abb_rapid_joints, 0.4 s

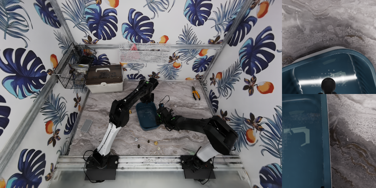R joints 43 91 42 -4 15 29, 301 -83 53, 58 20 -79, 18 -98 -12, 5. L joints -38 136 132 -74 -5 -32, 412 8 114, 20 -4 -98, -9 -100 2, 11. Camera -127 58 887, 62 0 -78, 0 -100 0
T_ROB_R: MoveAbsJ [43.3,91.2,41.8,-4.1,14.7,29.5], vmax, fine, tool0;
T_ROB_R: g_MoveTo 5.4;
T_ROB_L: MoveAbsJ [-38.0,136.2,131.9,-74.4,-5.0,-32.1], vmax, fine, tool0;
T_ROB_L: g_MoveTo 11.3;

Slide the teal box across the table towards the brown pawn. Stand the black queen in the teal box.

T_ROB_R: MoveAbsJ [43.2,89.0,40.9,-4.4,15.3,29.8], vmax, fine, tool0;
T_ROB_R: g_MoveTo 1.0;
T_ROB_L: MoveAbsJ [-38.1,136.5,132.3,-75.5,-6.3,-32.4], vmax, fine, tool0;
T_ROB_L: g_MoveTo 6.1;
